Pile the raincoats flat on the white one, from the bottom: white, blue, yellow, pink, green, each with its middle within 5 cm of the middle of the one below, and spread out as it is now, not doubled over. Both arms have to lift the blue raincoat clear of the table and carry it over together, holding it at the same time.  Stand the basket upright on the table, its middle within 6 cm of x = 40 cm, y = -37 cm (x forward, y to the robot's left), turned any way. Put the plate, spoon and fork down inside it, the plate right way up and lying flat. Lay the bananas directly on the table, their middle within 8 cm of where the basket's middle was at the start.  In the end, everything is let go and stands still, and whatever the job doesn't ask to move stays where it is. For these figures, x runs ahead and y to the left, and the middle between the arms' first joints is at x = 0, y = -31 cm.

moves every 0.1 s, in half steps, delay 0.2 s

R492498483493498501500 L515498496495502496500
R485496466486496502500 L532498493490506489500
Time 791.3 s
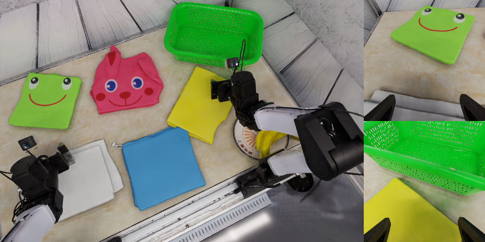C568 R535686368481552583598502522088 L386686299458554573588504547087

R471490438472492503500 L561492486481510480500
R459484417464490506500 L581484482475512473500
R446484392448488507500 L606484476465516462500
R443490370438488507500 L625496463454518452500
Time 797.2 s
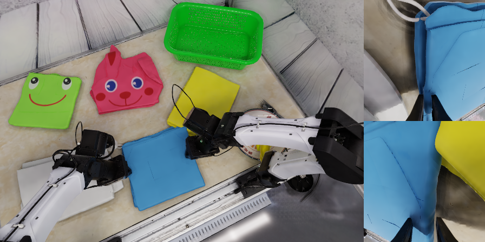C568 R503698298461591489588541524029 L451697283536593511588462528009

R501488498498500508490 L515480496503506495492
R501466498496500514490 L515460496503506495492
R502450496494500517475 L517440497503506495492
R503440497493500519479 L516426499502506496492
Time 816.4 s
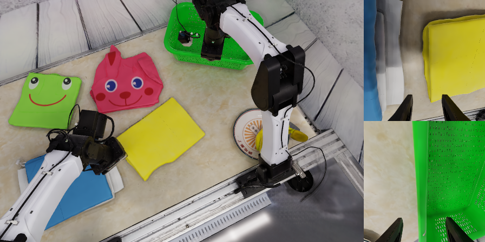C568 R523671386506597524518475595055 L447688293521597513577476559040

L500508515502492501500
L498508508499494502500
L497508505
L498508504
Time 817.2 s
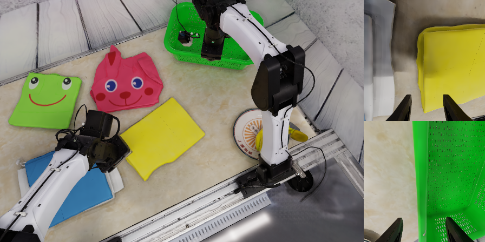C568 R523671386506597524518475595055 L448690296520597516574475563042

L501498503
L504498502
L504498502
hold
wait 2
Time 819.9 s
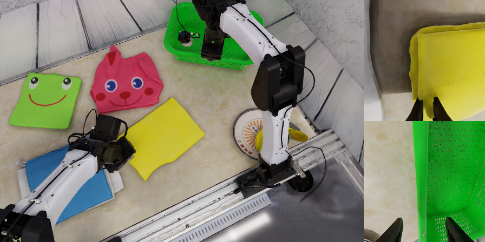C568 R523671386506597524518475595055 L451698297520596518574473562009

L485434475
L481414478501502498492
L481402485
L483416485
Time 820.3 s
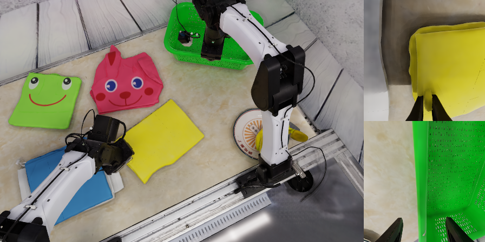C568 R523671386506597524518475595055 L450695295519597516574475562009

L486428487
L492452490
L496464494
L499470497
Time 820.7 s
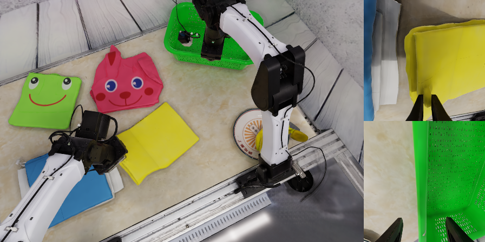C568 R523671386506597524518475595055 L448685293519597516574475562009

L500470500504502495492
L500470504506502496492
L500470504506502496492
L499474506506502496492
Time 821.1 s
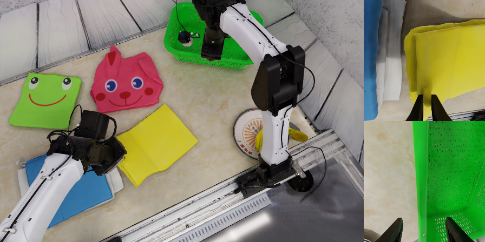C568 R523671386506597524518475595055 L447684292519597514574476563009

L500482504505500498492
L501492503
hold
hold
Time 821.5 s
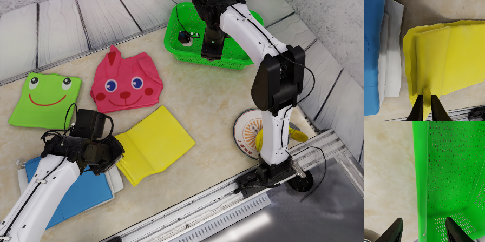C568 R523671386506597524518475595055 L447681292520597517574474562009

hold
L482492496501506498492
L463484490501510498492
L432470475500518500492
L413460464502524501492
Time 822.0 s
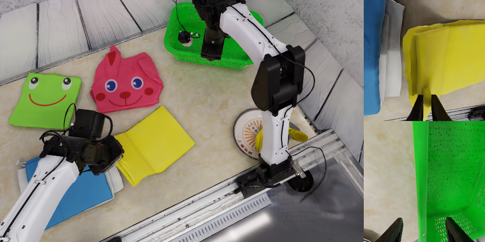C568 R523671386506597524518475595055 L446681292521596517575473561009

L399450456500528500492
L398446449497532501492
L400448445497532501492
L404452440496534498492
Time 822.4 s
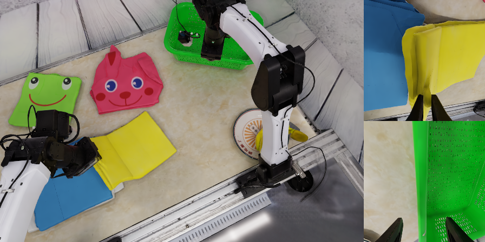C568 R523671386506597524518475595055 L429673289521596517577473557009

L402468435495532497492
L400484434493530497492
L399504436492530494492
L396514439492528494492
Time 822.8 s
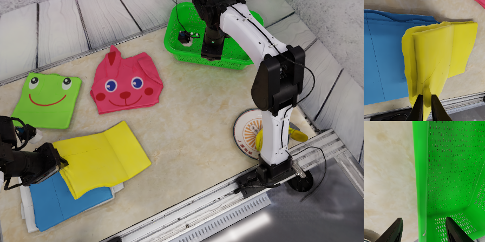C568 R523671386506597524518475595055 L410664282521596518582473550009

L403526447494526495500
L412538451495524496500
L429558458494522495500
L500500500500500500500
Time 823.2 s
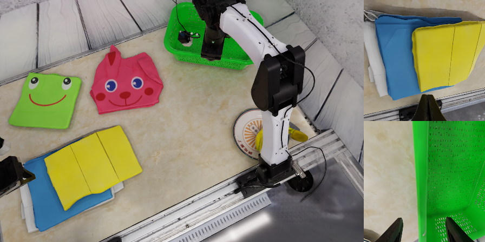C568 R523671386506597524518475595055 L391664273522596515585474546000

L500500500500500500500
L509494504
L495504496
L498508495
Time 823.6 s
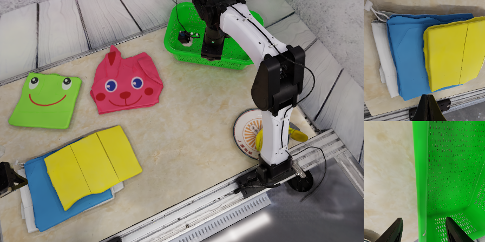C568 R523671386506597524518475595055 L387666271522597514587474543000

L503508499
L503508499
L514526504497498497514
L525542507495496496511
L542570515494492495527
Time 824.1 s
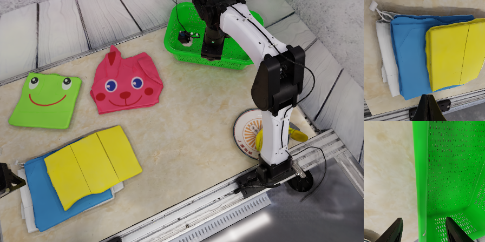C568 R523671386506597524518475595055 L386666270521597515586474544001

L554584522494490495518
L546576524496488498520
L533562524500486500510
L512536521503486503505
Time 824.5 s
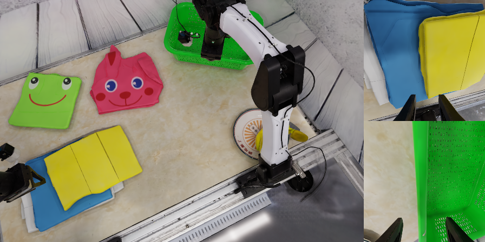C568 R523671386506597524518475595055 L393676271525596510585473546032

L503516517505490504500
L501506512504492502500
L505504504
L506506501
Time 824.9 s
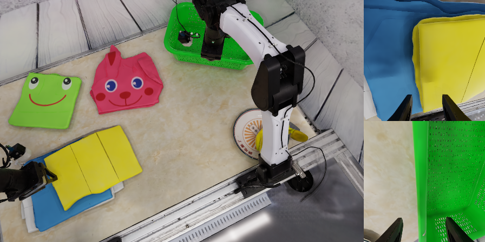C568 R523671386506597524518475595055 L395682273524597511583474549039

L509506500
L509504500
L507502499
hold
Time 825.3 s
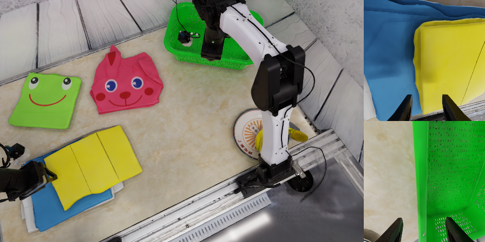C568 R523671386506597524518475595055 L395682273523597511582474551039

hold
hold
hold
hold
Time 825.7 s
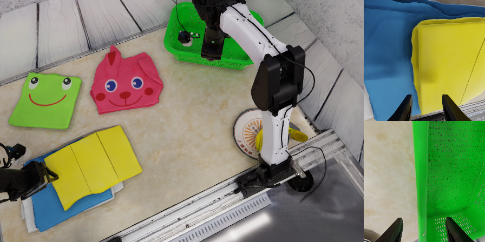C568 R523671386506597524518475595055 L396682274524596512582474551039

L500512500
L500524500502502501500
L500536500
L497540503
L493538506503504503500
L492538507
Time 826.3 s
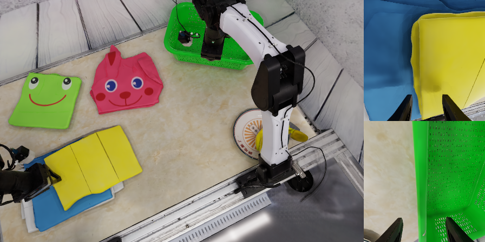C568 R523671386506597524518475595055 L397686273524596511582474551039

L493530506
L494522504
L494516504497504501461
L495516502497504501461
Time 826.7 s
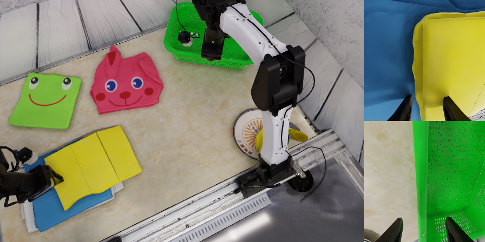C568 R523671386506597524518475595055 L397689273523596513582474551039

L490518498495504502484
L489518495494502504492
L492518494492502503492
L492516494494502504492
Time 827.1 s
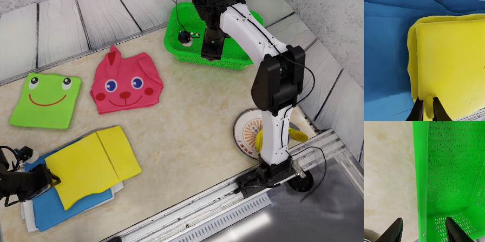C568 R523671386506597524518475595055 L397689274525596515582471550009

L488506492494502504492
L483494490492502503492
L477474487494502504492
L472456485494502504492
L472448485
L478448486
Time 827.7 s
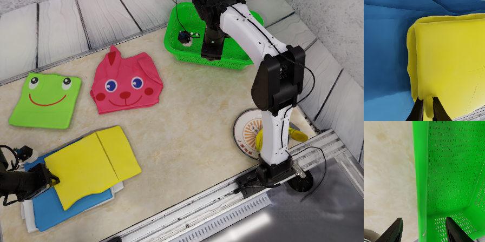C568 R523671386506597524518475595055 L396688274525596514583472549009

L489464486
L495476487
L498482490
L497482492
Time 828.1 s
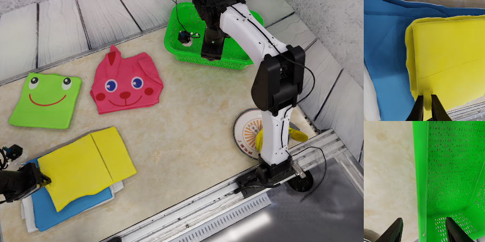C568 R523671386506597524518475595055 L393683273523597513583474549009

L499482493
L499484493
L499488493
L498492495
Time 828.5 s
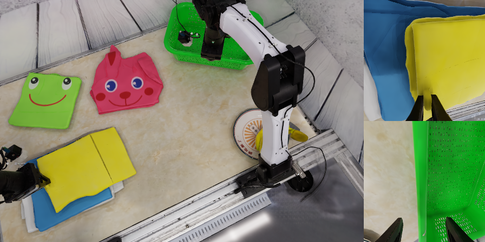C568 R523671386506597525518475595055 L393682272523597512583474549009

L499494497
L500496500
hold
L484492492502502501492
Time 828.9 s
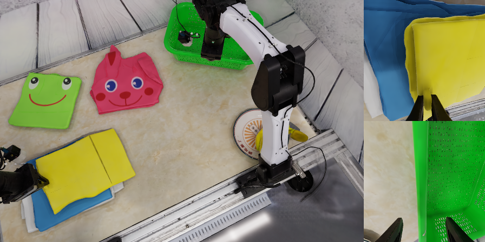C568 R523671386506597525518475595055 L393681272523597511583474549009

L468486483502504501492
L446488473502508501492
L435496468500510500492
L435518468498512499492
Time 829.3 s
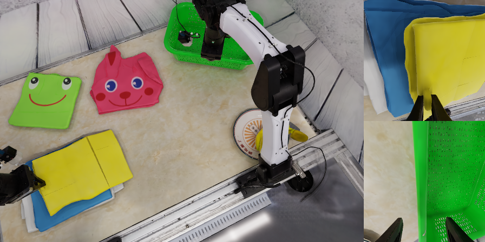C568 R523671386506597525518475595055 L390679270523597512584474548009

L441532471498514499492
L452542476499514497492
L456548482501512498492
L459550488500510500492
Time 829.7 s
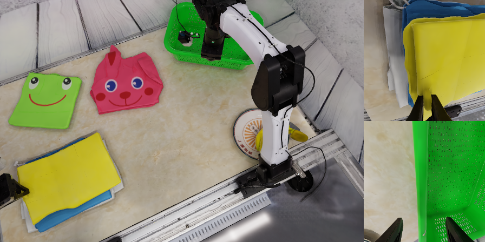C568 R523671386506597525518475595055 L380680264524597511585474546009

L460550491501508503492
L470538497503506503492
L479526502
L487520505501502503534
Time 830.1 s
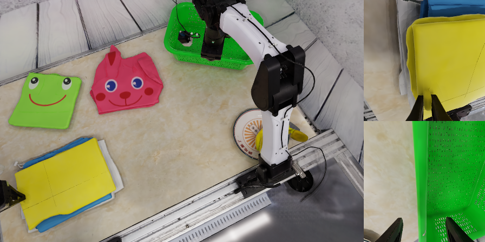C568 R523671386506597525518475595055 L375685261526596509586473543009

L491520505502502501534
L493518506500500500524
L495518506
L497516505
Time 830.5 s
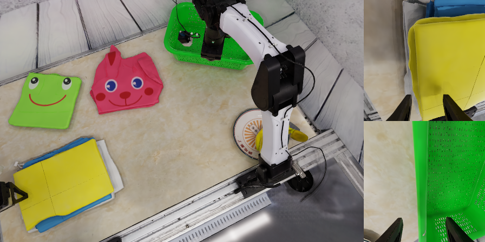C568 R523671386506597525518475595055 L373686261524597509587474541042

L500510504
L500494500
L499478497
L495458496
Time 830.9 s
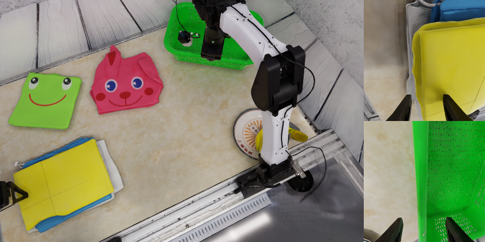C568 R523671386506597525518475595055 L372688261524597509587474541042

L490442493
L493440492
L501448487
L510466487496502494500
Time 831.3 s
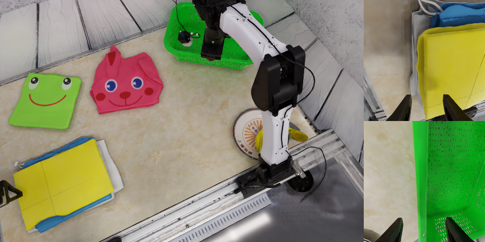C568 R523671386506597525518475595055 L369683262522597511587475542042

L512478488496502494500
L510486492
L508488493
L504490495
